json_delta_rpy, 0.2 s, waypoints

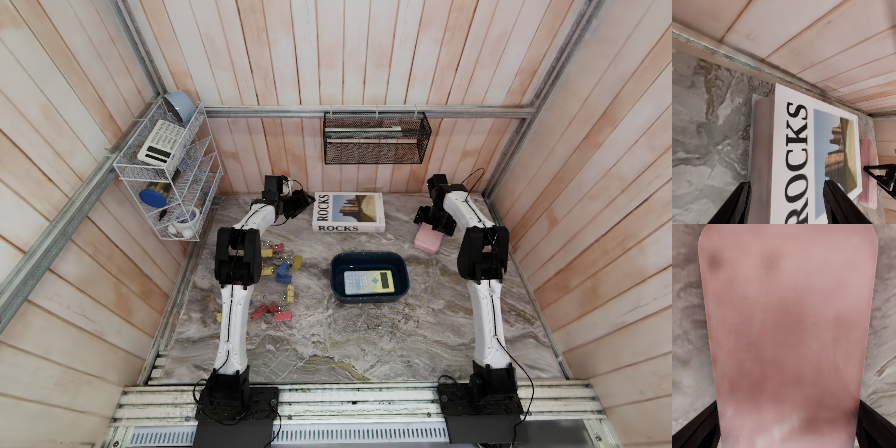R 548 -310 26, 21 -13 -97, -49 -87 1, 88. L 634 154 80, 58 -60 -55, -1 -68 73, 50. Camera -122 61 883, 63 -1 -78, -2 -100 0

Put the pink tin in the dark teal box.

{"right": {"position": {"x": 1.2, "y": -2.0, "z": -10.8}, "rotation": {"roll": -0.1, "pitch": -0.4, "yaw": -0.1}, "grip": 1.00}}
